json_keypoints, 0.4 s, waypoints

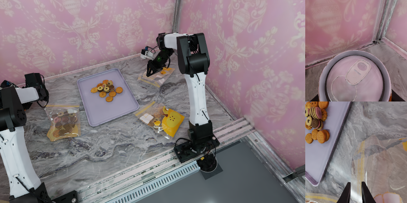R 456 -271 82, 18 50 -85, 46 -81 -38, 19. L 560 423 63, 38 86 -35, 91 -42 -2, 65. Camera -200 -9 712, 58 -25 -78, -40 -92 -1
{"right": {"points": [433.9, -330.9, 183.5, 446.8, -255.4, 89.1, 464.5, -286.9, 74.4]}, "left": {"points": [514.1, 320.6, 104.4, 599.1, 405.5, 62.1, 521.4, 441.0, 63.5]}}

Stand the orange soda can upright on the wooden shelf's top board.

{"right": {"points": [420.6, -346.5, 223.7, 427.1, -259.0, 134.6, 459.1, -315.9, 108.8]}, "left": {"points": [483.1, 280.5, 164.4, 570.3, 359.4, 122.0, 510.3, 395.5, 123.6]}}
